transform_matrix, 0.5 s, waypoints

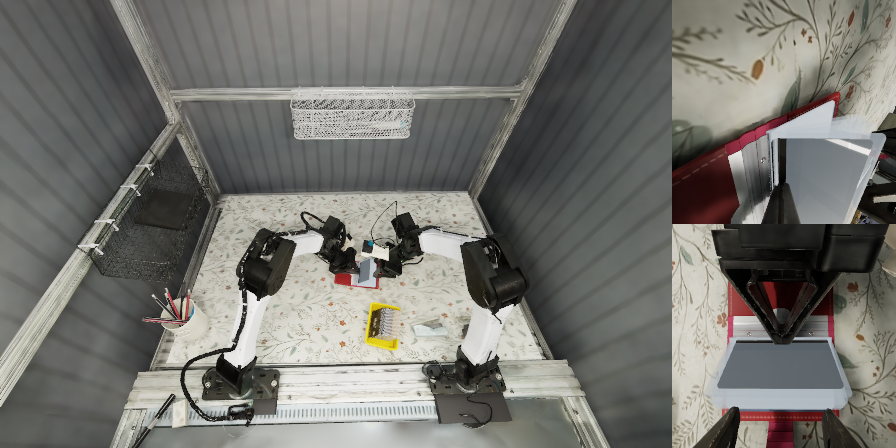R 337 -102 52, 8 54 -84, 98 -17 -1, 52. L 348 -35 18, -14 -69 -71, -10 -70 70, 0. Camera -148 42 876, 64 -1 -77, -2 -100 -1
right matrix: 0.153 0.985 0.083 0.337 0.824 -0.174 0.539 -0.102 0.546 -0.015 -0.838 0.052; gripper: 0.052
left matrix: 0.985 -0.102 -0.138 0.348 -0.169 -0.705 -0.689 -0.035 -0.027 0.702 -0.712 0.018; gripper: 0.000

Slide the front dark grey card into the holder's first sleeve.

right matrix: 0.153 0.985 0.078 0.338 0.825 -0.171 0.538 -0.096 0.544 -0.018 -0.839 0.050
left matrix: 0.984 -0.105 -0.147 0.347 -0.178 -0.704 -0.688 -0.035 -0.031 0.703 -0.711 0.018
